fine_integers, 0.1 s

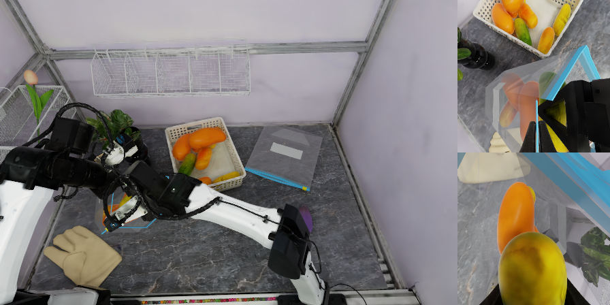R 246 189 231, 38 61 -70, 57 44 70, 51. L 260 213 305, 41 -28 -87, -66 -74 -8, 1. Camera -121 -60 875, 63 -1 -77, -3 -100 -1
24619,18919,23124,10942,25607,11655,5063,25975,21347,30537,27292,-10709,7609,147

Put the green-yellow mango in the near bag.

25468,19501,24629,10890,25078,12300,6361,25993,21354,30544,27303,-10705,7616,0
